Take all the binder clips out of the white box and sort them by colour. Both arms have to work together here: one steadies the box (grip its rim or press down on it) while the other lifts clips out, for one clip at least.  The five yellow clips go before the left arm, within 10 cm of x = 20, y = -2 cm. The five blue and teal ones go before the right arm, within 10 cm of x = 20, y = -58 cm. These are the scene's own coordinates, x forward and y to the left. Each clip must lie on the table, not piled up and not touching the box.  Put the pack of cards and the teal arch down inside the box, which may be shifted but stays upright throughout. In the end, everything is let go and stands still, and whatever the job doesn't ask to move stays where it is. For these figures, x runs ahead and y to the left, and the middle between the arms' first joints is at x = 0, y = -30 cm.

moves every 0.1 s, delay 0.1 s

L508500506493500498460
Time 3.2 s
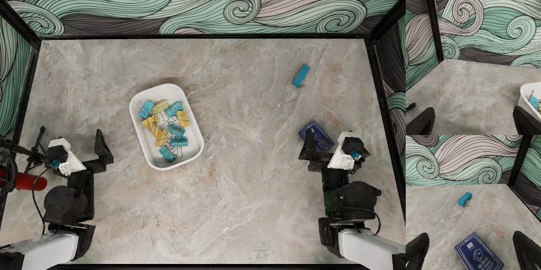C573 R575658298508510599600499492094 L418658296482508598598495518094

L516501512486500495460
L522500516480500493460
L521509516473499492471
L517526511466498493480
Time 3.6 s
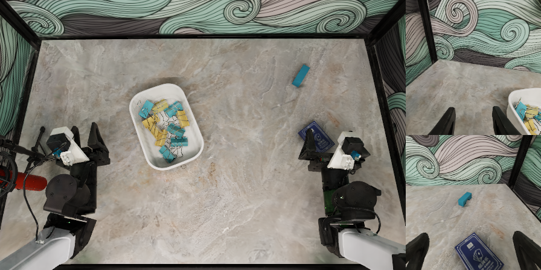C573 R575658298508510599600499492094 L425651302486515598598490516031

L515535506463497494494
L514535502463497494500
L514530501464497494500
L513530500465498493500
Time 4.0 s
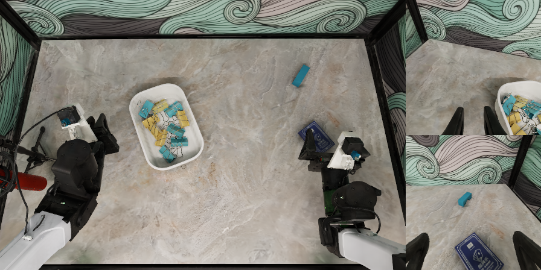C573 R575658298508510599600499492094 L431654307487543589597488520026

L514530498465499493500
L515530496466500492500
L515527495466500492500
L515525494467500492500
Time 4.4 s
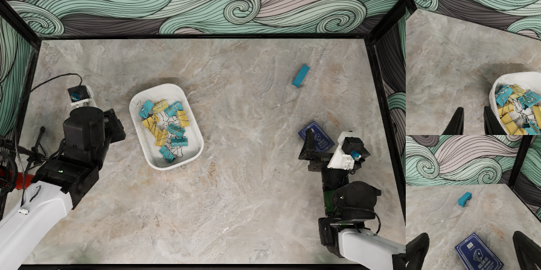C573 R575658298508510599600499492094 L435659311491567573596487524026

L514523492467500492500
L513522491467500491500
L512520489467499491500
L509519488467499491500
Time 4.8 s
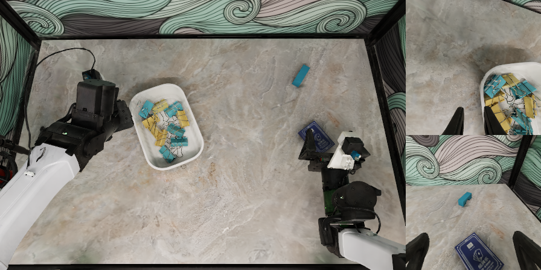C573 R575658298508510599600499492094 L441662315498584553595485526026

L507518487467499492500
L503516484474499494500
L503515482474499495500
L503513482475499495500
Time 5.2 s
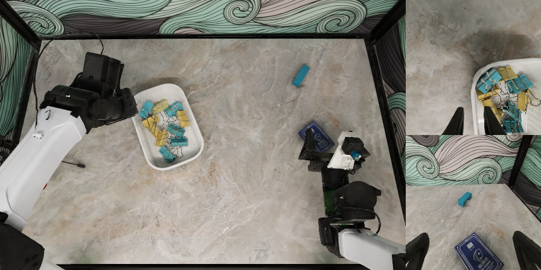C573 R575658298508510599600499492094 L444665315504594533594486529026

L503510488477499495500
L502511487478498495500
L502511484478498496500
L503510486478499496500
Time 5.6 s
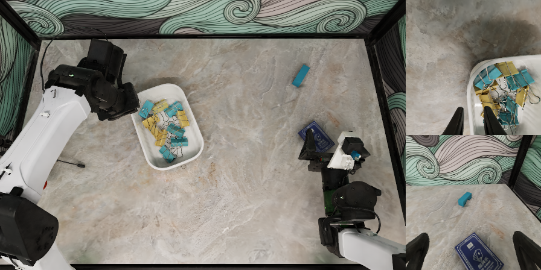C573 R575658298508510599600499492094 L446666317509598519594485532026

L502509486481499497500
L499508484485499498500
L496506481488499499500
L496504484491499499500
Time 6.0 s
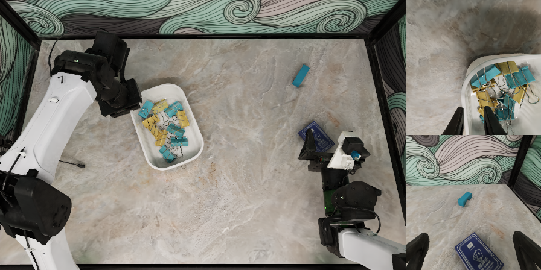C573 R575658298508510599600499492094 L447668317511599509593486533026

L496503488493499500500
L496503490493499500500
L496503492494499500500
L498503495496499500500
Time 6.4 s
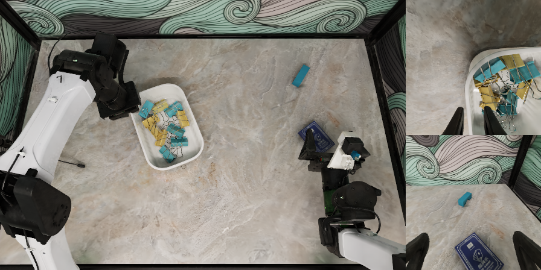C573 R575658298508510599600499492094 L447668315512599505593487534026

L499503496
L500501498
hold
hold
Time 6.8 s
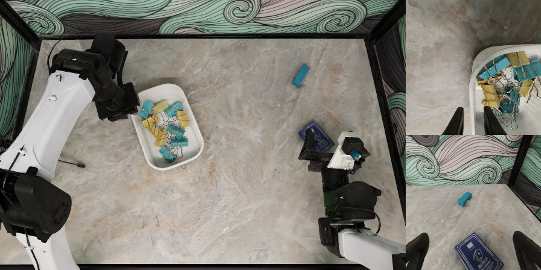C573 R575658298508510599600499492094 L446668314512599503593488535026

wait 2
L501507499501498500500
L501513497501497499500
L501513497501497499500
L502507500503498499500
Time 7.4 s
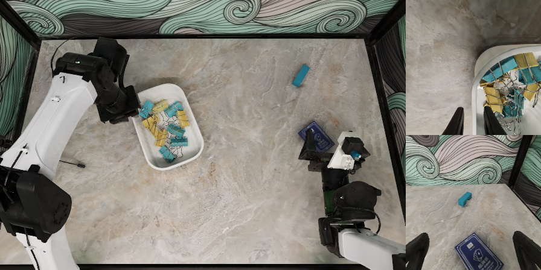C573 R575658298508510599600499492094 L446674311511599499592490537026

L503500506506499499500
L503500505506500499500
L503497503505500499500
L503496503505500499500
